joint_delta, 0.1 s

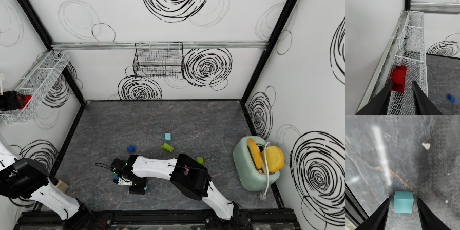R joints 69 128 98 -60 0 -15, 148 90 18, 0 -1 -100, 99 -10 0, 56. L joints 45 105 132 -68 29 22, 375 561 399, 81 12 -58, 15 -99 1, 43. Camera -119 -55 881, 64 -1 -77, -1 -100 1

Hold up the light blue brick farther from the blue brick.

R500500500500500500499
